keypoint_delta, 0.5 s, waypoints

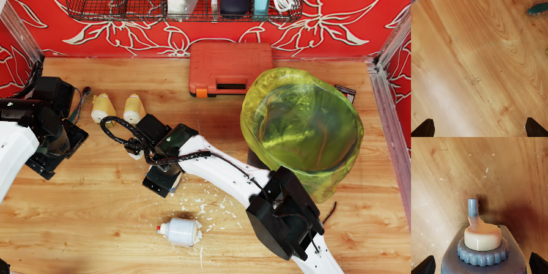R -125 785 301, -27 96 9, 42 3 90, 86. L -351 673 308, -28 95 15, 52 2 85, 80. Camera 838, -2 89 47, 100 2 0

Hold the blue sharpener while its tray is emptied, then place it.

R521427491498501496502500504 L524500503508505503496500482
